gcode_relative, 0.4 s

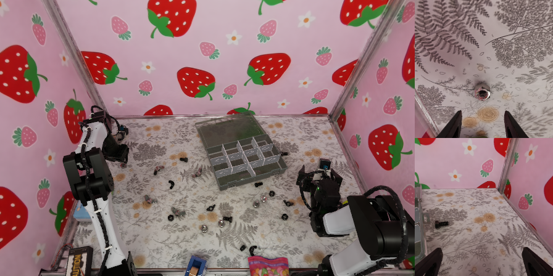R 359 -353 115, 93 -29 -22, -27 -96 12, 96. L 457 433 58, 9 -2 -100, -23 -97 0, 52. Camera -124 46 900, 64 1 -77, 0 -100 -2

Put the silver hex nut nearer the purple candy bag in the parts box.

T2 G91 G1 X4.3 Y1.8 Z-37.8 A0.0 B0.1 C0.0 S50.6
